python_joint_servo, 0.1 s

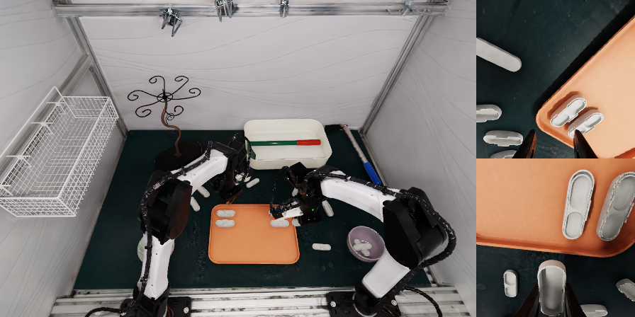R joints 30 97 65 -59 0 -64, 250 -164 66, -1 -1 -100, 100 6 -1, 23. L joints -31 119 95 -66 0 20, 341 98 76, 1 -1 -100, -78 -62 0, 38. Camera -142 77 865, 65 -3 -76, -3 -100 1
right.servo_j([0.522, 1.685, 1.130, -1.031, 0.001, -1.117])
right.gripper.move(0.023)
left.servo_j([-0.547, 2.068, 1.666, -1.155, 0.004, 0.356])
left.gripper.move(0.038)

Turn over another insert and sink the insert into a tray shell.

right.servo_j([0.598, 1.690, 1.167, -1.049, 0.009, -1.000])
right.gripper.move(0.018)
left.servo_j([-0.525, 2.172, 1.809, -1.220, -0.002, 0.117])
left.gripper.move(0.040)
